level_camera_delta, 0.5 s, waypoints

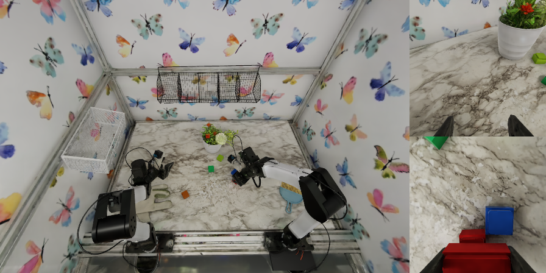R 176 852 413, -29 93 23, 71 4 70, 63. L -199 784 465, 48 35 80, 86 0 -51, 53. Camera 897, 0 78 63, 100 0 0

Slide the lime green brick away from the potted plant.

R500484514508503502459 L500500500501500500499
